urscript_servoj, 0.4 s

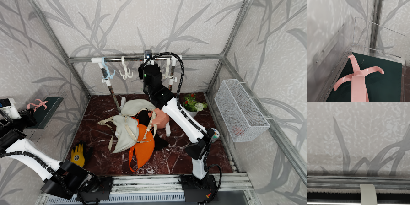R joints 43 110 129 -12 42 -6, 457 -35 538, 100 1 9, 1 -100 2, 34. L joints 63 70 81 -33 46 15, 258 552 412, 93 25 -26, 27 -96 2, 9. Camera -116 -52 897, 65 0 -76, -2 -100 -1
servoj([0.7440, 1.9247, 2.2505, -0.2138, 0.7287, -0.1032]) # right
rq_move(162) # right
servoj([1.1038, 1.2290, 1.4143, -0.5704, 0.8007, 0.2535]) # left
rq_move(230) # left

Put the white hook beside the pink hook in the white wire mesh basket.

servoj([0.7251, 1.9479, 2.2705, -0.2164, 0.7120, -0.1005]) # right
rq_move(163) # right
servoj([1.0929, 1.2019, 1.3695, -0.5399, 0.8001, 0.2534]) # left
rq_move(255) # left
